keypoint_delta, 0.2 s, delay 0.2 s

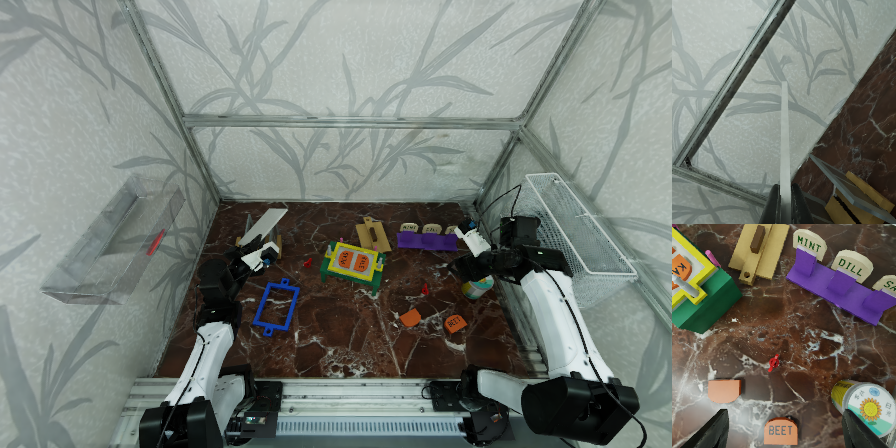R 355 654 406, -25 82 51, 90 0 44, 72. L -211 621 457, 30 4 95, 55 81 -21, 6. Camera 886, 1 77 64, 100 -1 0

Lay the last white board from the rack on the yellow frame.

R500500500 L550512477605484420630486413
